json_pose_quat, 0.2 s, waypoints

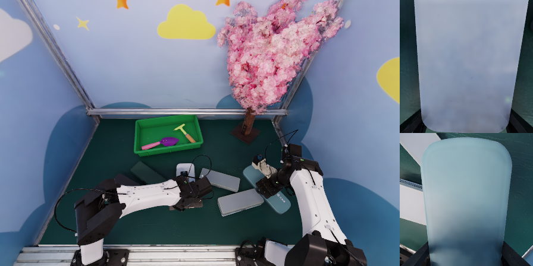R 234 -337 132, 20 14 -97, 54 -84 -1, 75. L 212 -7 23, 27 5 -96, 12 -99 -2, 89. Camera -58 -57 808, 65 -2 -76, -1 -100 1
{"right": {"position": [0.234, -0.337, 0.132], "rotation": [0.038, -0.953, -0.277, -0.116], "gripper": 0.075}, "left": {"position": [0.212, -0.007, 0.023], "rotation": [0.019, -0.989, -0.056, -0.136], "gripper": 0.089}}

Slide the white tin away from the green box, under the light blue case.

{"right": {"position": [0.234, -0.338, 0.132], "gripper": 0.057}, "left": {"position": [0.190, -0.006, 0.029], "rotation": [0.012, -0.988, -0.069, -0.139], "gripper": 0.073}}
